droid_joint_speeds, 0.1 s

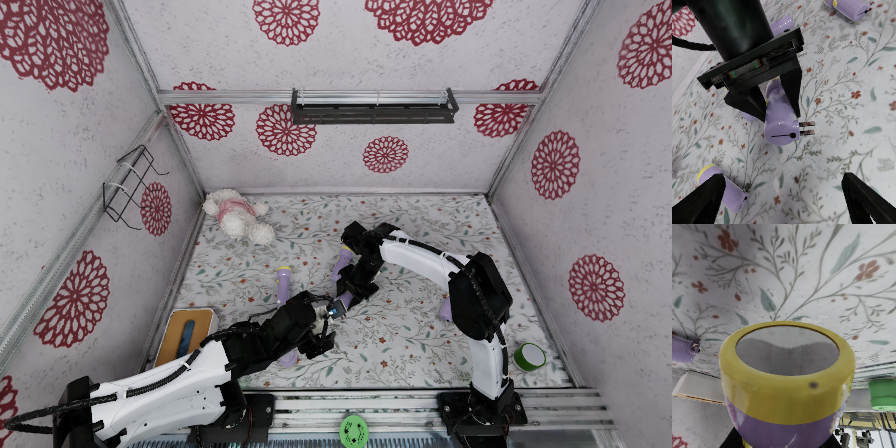R joints 41 117 94 -64 -32 85, 244 25 106, -30 42 -86, -70 -71 -10, 36. L joints -59 51 34 -26 -14 17, 177 85 166, 58 -49 -65, -81 -45 -38, 93. Camera -131 53 888, 64 -1 -77, -1 -100 0

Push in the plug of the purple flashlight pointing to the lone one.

[0.00, 0.01, 0.03, -0.02, 0.00, -0.01, 1.00, 0.06, 0.01, 0.02, 0.02, 0.04, 0.04, 0.00]
